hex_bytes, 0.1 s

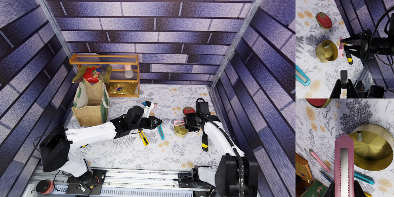R 226 731 403, -29 85 45, 13 50 -86, 27. L 64 648 361, 85 42 30, 52 -74 -43, 10. Camera 849, 0 77 63, 100 0 0

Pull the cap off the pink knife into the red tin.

93F81978B7B781263FFFF8108279158757BD8FDFFF
